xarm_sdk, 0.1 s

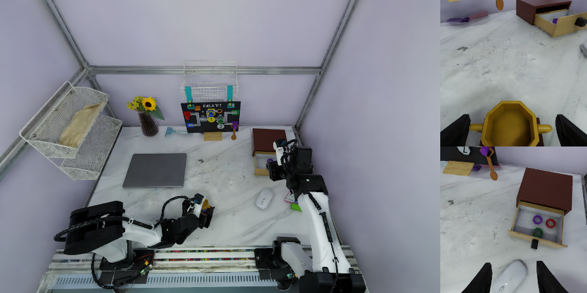R 297 -285 234, 72 15 -68, 20 -98 0, 47. L 201 8 65, 80 -45 -41, -49 -87 0, 88. Camera -130 -54 881, 63 -1 -78, -1 -100 1
right.set_servo_cartesian([296.7, -284.6, 233.6, -179.9, -47.5, 11.6])
right.set_gripper_position(439)
left.set_servo_cartesian([200.5, 8.2, 64.6, -179.7, -65.7, -29.5])
left.set_gripper_position(817)

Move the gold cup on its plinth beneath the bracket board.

right.set_servo_cartesian([296.6, -284.5, 233.4, -179.9, -47.5, 11.6])
right.set_gripper_position(442)
left.set_servo_cartesian([201.3, 8.5, 65.6, -180.2, -66.0, -28.9])
left.set_gripper_position(786)
